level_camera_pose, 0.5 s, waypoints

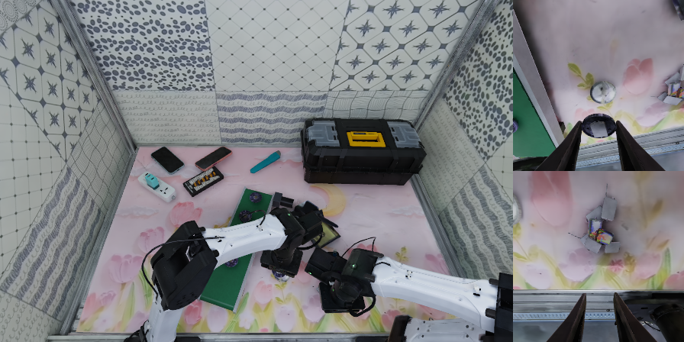R 210 821 212, 0 100 -1, 100 0 1, 34. L 68 818 310, 0 100 0, 94 0 -34, 43. Camera 887, 0 77 64, 100 0 0
R552705303500600499600500501034 L517704327500600500594500466043

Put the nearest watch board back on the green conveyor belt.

R553705303500600500600500502034 L497701323499600499594500466032
